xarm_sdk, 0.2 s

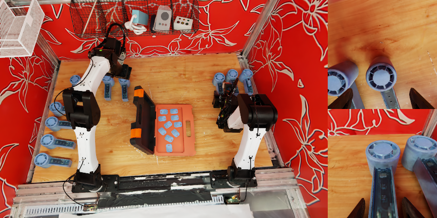R 446 -318 22, 95 -1 -31, -1 -100 0, 51. L 518 210 108, 35 -5 -93, -23 -97 -3, 80. Camera -103 5 888, 47 -1 -88, -3 -100 0
right.set_servo_cartesian([445.8, -317.9, 22.4, -179.4, -71.7, -1.1])
right.set_gripper_position(458)
left.set_servo_cartesian([517.7, 209.7, 108.0, -178.1, -20.9, -14.0])
left.set_gripper_position(715)

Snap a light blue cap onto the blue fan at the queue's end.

right.set_servo_cartesian([444.6, -315.2, 59.2, -176.9, -70.5, -3.5])
left.set_servo_cartesian([517.9, 209.7, 108.1, -178.1, -21.0, -14.0])
left.set_gripper_position(718)
